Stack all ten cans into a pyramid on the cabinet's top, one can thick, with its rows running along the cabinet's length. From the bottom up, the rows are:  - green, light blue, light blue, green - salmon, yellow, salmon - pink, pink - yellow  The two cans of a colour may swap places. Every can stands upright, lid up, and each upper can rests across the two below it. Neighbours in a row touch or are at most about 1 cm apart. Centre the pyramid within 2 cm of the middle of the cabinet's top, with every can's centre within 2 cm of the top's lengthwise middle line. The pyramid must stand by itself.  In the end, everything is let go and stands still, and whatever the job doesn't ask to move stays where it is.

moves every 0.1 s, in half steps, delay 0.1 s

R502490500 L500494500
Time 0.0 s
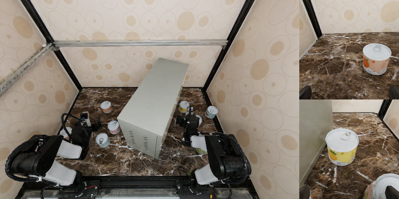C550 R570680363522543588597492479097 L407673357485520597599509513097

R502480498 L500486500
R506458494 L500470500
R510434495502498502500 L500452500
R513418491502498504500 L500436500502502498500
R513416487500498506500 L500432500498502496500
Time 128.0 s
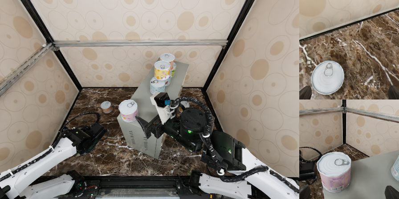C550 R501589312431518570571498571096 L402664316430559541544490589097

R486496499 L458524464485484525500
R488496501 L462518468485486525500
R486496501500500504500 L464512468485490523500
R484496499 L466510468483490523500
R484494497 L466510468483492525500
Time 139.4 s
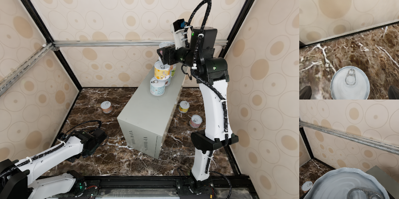C550 R521566378449520584585501552074 L394670310419552528532500595097

R500488496 L498508500
R498490496 L494516502
R500492494506502502490 L490526503
R500494494508502502490 L489532509
R502498494508502502490 L489536513
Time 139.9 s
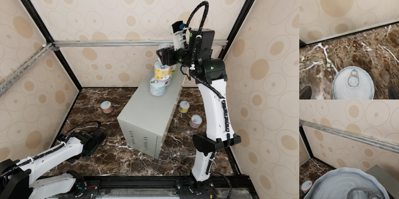C550 R521569379449522583585502552074 L393674309419553526531501595097

R500492494510502503490 L489540517
R500492494510502503490 L487544519
R500498496508500502490 L487544523
R500500494506500502490 L489544525504506500500
R498504496 L488542527504506500500
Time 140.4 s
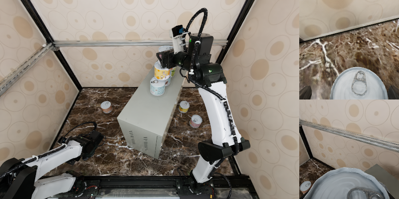C550 R521570379449518584585501552074 L389681310419552526530499595097

R500504496502502500508 L491548520498506498500
R500506498 L493542520
R498506498498500500518 L497532522502506498500
R498508496498500500518 L499524522504504498500
R498512496496500500516 L501518522506504498491
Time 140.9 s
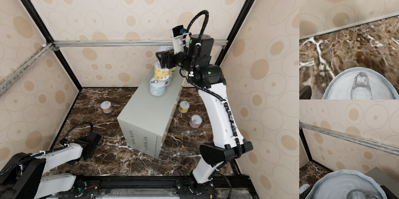C550 R521568379449513585586500552091 L386689310419553525531503595097

R498522498490500497506 L501516520506504498491
R502530492488500497500 L501510516504502498494
R507532486488500497500 L501506512
R511530479488500497500 L503504510
R516520471490502497500 L503502510
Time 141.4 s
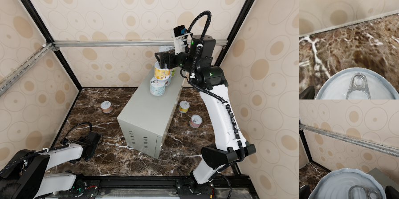C550 R522569377449514585586500552096 L386691311419553526532502595088

R520514469492502498500 L503502510502502500470
R522518469492502498500 L503502510502502500470
R522524473490502497500 L502502506502502500485
R521530479488502497500 L502502504500502500486
R521530481488504497500 L502502504500502500486
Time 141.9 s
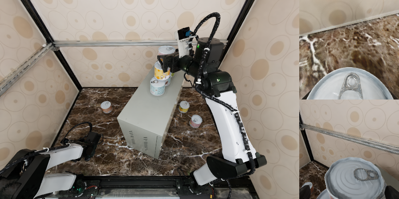C550 R525567370449513585586500551096 L386691312419553527532501595073

R521532481488502495500
R521532479488502495500 L504484504
R523532477488504495500 L508464508500506500490
R521534477488502497500 L511440513500508500490
R521534477486502497500 L513416519504510500490
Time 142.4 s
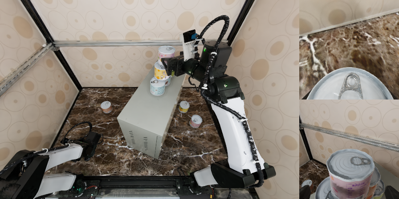C550 R528568364451513586587500549096 L386689311421555527533503594073

R523534481486504495500 L511428519506508504490
R521534481486504495500 L505452510502506506490
R521540481486504495500 L498474502498502506490
R523542481486504495500 L498478502500502506490
R525540483486504497500 L500478508506500504490
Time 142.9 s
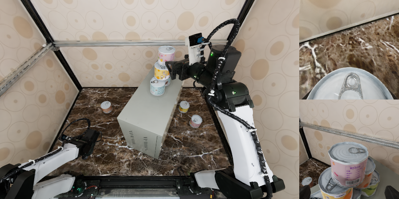C550 R533568359453514587588500547096 L388683312422555529537503593073

R525538483486504497500 L499476512508500504490
R523538483486504497500 L503466516510504505490
R521540483486504497500 L509458519510506505490
R519542483486504497500 L517442523506514504490
R521542483486504497500 L523432523502520506490
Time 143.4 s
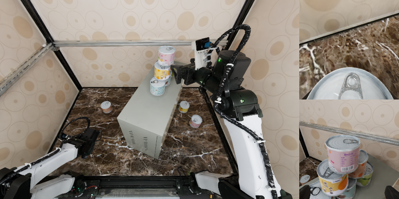C550 R537569354457515589590500544096 L389679315423555533540501592073

R521540485486504497500 L531422526502524506490
R519540489486504497500 L537420524500528506490
R514540493484502497500 L535428522498528506490
R512542495484502497500 L537430520496528506490
R514542495484502497500 L541428520496530506490
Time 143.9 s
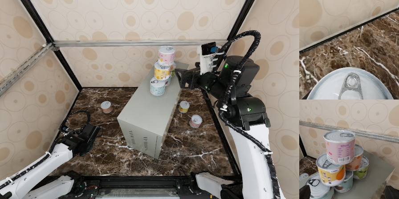C550 R541570350460515590591500541096 L397664320430554547556499583073

R512542493484502497500 L547426523498532504490
R515540491486502497500 L549424523500532502490
R513540491486502497500 L549426523498532502490
R514542493486502497500 L553430523498534500490
R512540493486502497500 L555430523498534500490
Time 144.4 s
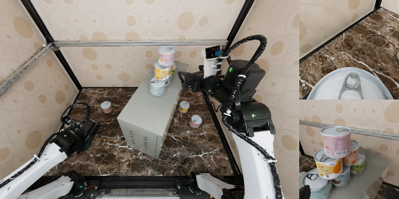C550 R544572347462516591592500538096 L406649325441553561572501569073

R512542493486502497500 L557430521498534498490
R512542493484502497500 L559428521500534498490
R514542493484502497500 L561426522500536498490
R514540495484502497500 L563430524500536498490
R512542495484502499500 L565432524498536498490
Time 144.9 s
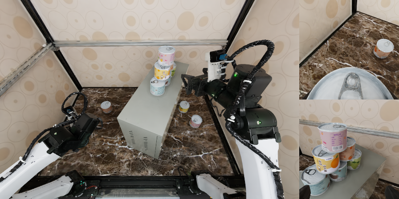C550 R547572343466516593594499535096 L417635329455553572585502552073

R510544495484502499500 L569430524500536498490
R512544493484502499500 L571430522500538496490
R512542493486502499500 L571430522500536496490
R512542493486502499500 L571428522500536496490
R512542495486502499500 L575428522502538494490
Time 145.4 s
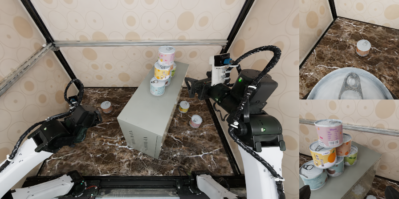C550 R550574340468516593595499532096 L428621332471554579594504533073

R512540497486502499500 L575430520502538494490
R512542497484504499500 L577430518502540494490
R512542495484502499500 L581426521504540492490
R512544495484504499500 L581428521504540492490
R514544495484504499500 L585430519505540490490
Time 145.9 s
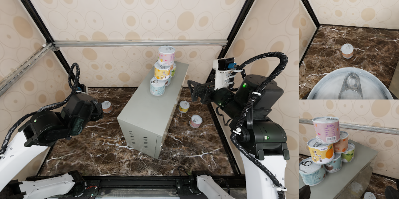C550 R553575337472516595596499529096 L439609335488555582599505512073

R512544495484504499500 L591430519507542490490
R514544497484504499500 L591432517507540490490
R514544497484504499500 L595434517507542488490
R514546497484504501500 L599434516507542488490
R512544497484504501500 L599438514507542486490
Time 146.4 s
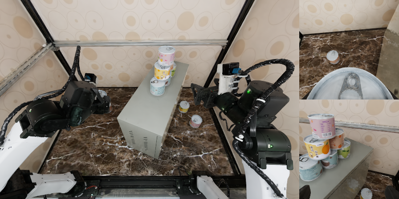C550 R556577334476516596597499525096 L453599338505556583599506490073

R512544495484504501500 L605446512507542486490
R512542495484504501500 L612452510507542486490
R514544497484504501500 L612456508507542486490
R512544497484504501500 L616460509507542484490
R512544497484502501500 L618464507507542484490
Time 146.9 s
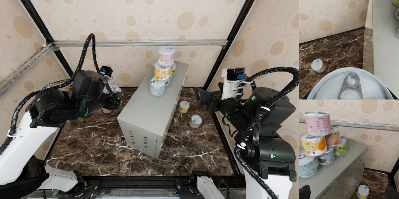C550 R559577329480515597598499520096 L469595339523558578595506468073

R512544497484502501500 L620466507507542482490
R512546499484504501500 L624468505507542482490
R510544497484502501500 L626472505507540480490
R510542495484502501500 L624470503509540478490
R508540500484502503500 L598466504509532476490
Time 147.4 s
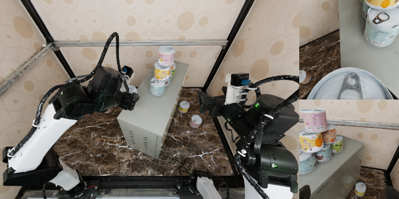C550 R562579326484516598599498516096 L487598340537562569586506449073

R506542500484502503500 L590460505511528475490
R506542500484502503500 L584452507514524473490
R508540500484502503500 L586448507514524471490
R510538501486502503500 L584450507514522471490
R508538502486502503500 L576452508514520473490
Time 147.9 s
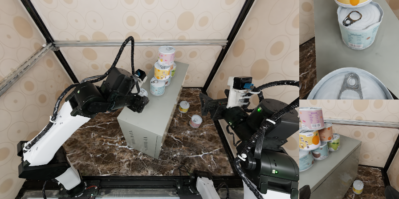C550 R563580324487516598599498513096 L496601340544564563579506440073

R506540502486500503500 L570450508514518473490
R504538502486500503500 L564446508514518471490
R506538502486502503500 L562444508514516471490
R506536502486500503500 L562444506514516471490
R508536500484502503500 L562446508514516471490
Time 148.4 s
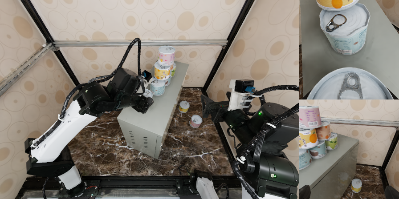C550 R564581323489516598599498511096 L501602340547564561576506435073

R508536502484502503500 L560448505512514473490
R502536504484498503500 L552446507512512473490
R500532506486498503500 L548444507512510473490
R500532508486498503500 L540448502512510473490
R500530508488498503500 L538448502512510473490
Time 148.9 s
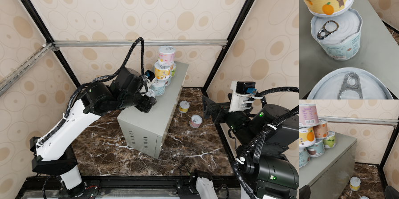C550 R565582322491517598600498510096 L503602340549564560575505434073

R502532508486498503500 L538450502511510475490
R502528508488498503500 L538450504511510475490
R500520508490498503500 L534452504511508477490
R500514508494498502500 L528454506511506479490
R500508506 L522460507511502481490
